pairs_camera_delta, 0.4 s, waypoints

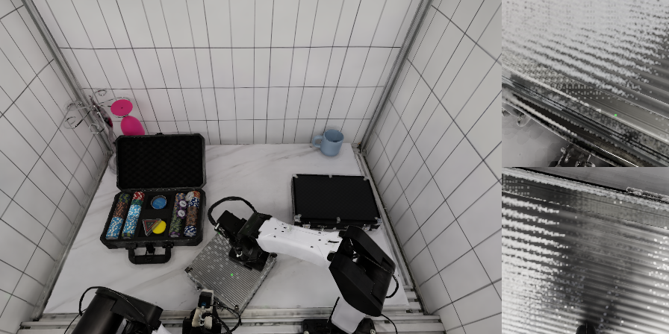R -10 290 808, -7 59 80, 91 37 -19, 0. L -126 410 787, 5 -31 95, 99 14 -1, 29. Camera 881, -1 -65 -76

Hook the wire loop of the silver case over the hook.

R: position x=+15 y=+24 z=+11 rotation rx=-3.3 ry=+2.8 rz=-3.2 | L: position x=-3 y=-3 z=+3 rotation rx=+0.0 ry=-0.3 rz=-0.4 grip=-1
